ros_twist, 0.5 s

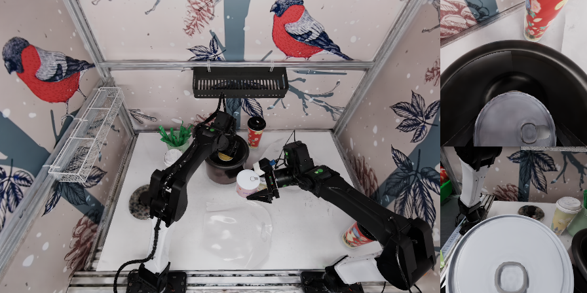R 245 -10 271, -9 94 -32, 100 8 -3, 74. L 486 55 181, 48 -25 -84, -46 -89 0, 71. Camera -105 87 908, 63 0 -77, 0 -100 0

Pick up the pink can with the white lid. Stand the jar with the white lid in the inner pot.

right_twist: {linear: {x: 0.000, y: 0.001, z: 0.000}, angular: {x: 0.00, y: 0.00, z: 0.00}}
right_gripper: {position: 0.033}
left_twist: {linear: {x: 0.000, y: 0.000, z: 0.000}, angular: {x: -0.01, y: -0.01, z: -0.01}}
left_gripper: {position: 0.030}
